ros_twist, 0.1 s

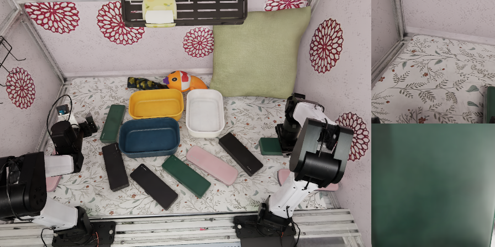R 279 -441 55, -3 -17 -99, -100 6 3, 69. L 399 376 127, 94 22 -27, 24 -97 3, 93. Camera -139 -30 838, 57 -2 -82, -4 -100 0

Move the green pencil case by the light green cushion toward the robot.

right_twist: {linear: {x: -0.001, y: -0.004, z: 0.005}, angular: {x: -0.04, y: -0.01, z: 0.03}}
right_gripper: {position: 0.028}
left_twist: {linear: {x: 0.000, y: 0.000, z: 0.000}, angular: {x: 0.00, y: 0.00, z: 0.00}}
left_gripper: {position: 0.093}
